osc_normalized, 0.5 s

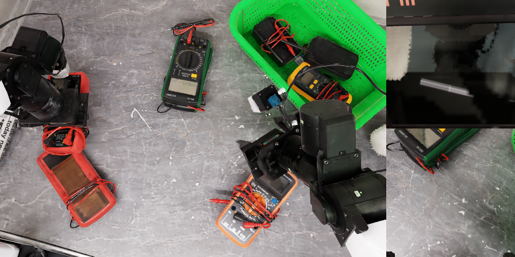R 347 -77 154, 44 48 -76, 73 -68 -1, 79. L 301 318 77, 4 -1 -100, 26 -97 2, 79. Camera 153 3 750, 28 7 -96, 25 -97 0

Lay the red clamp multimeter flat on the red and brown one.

[0.000, 0.000, 0.000, 0.000, 0.000, 0.000, -0.77, -0.391, -0.209, 0.016, 0.013, 0.028, 0.547, -0.63]
